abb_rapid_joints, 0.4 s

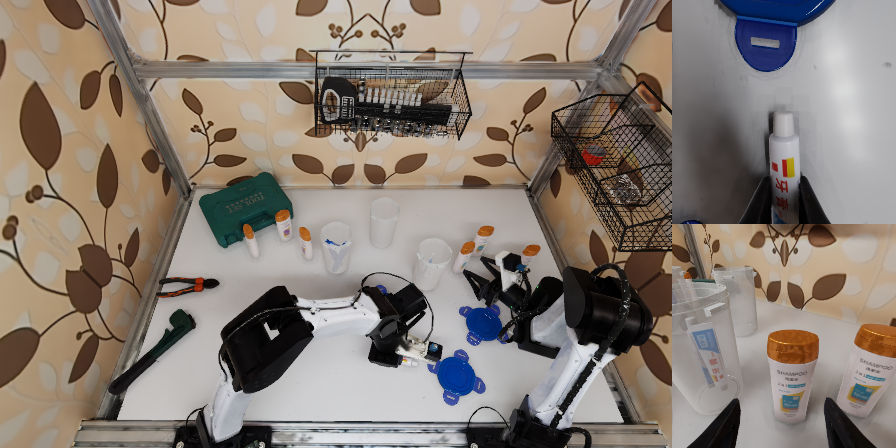R joints -19 115 26 80 -54 -8, 388 -289 78, 80 59 -10, 59 -81 -1, 62. L joints -60 116 77 -40 12 47, 181 -67 14, -8 -28 -96, -95 30 0, 18. Camera -119 61 887, 63 1 -78, 0 -100 -1
T_ROB_R: MoveAbsJ [-18.7,115.3,25.6,80.0,-54.2,-7.7], vmax, fine, tool0;
T_ROB_R: g_MoveTo 61.7;
T_ROB_L: MoveAbsJ [-59.9,115.9,77.1,-39.5,12.2,47.2], vmax, fine, tool0;
T_ROB_L: g_MoveTo 18.4;

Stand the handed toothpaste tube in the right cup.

T_ROB_R: MoveAbsJ [-18.8,98.8,23.3,54.4,-58.8,-19.8], vmax, fine, tool0;
T_ROB_R: g_MoveTo 62.3;
T_ROB_L: MoveAbsJ [-58.1,111.1,77.1,-44.6,16.1,50.8], vmax, fine, tool0;
T_ROB_L: g_MoveTo 10.0;
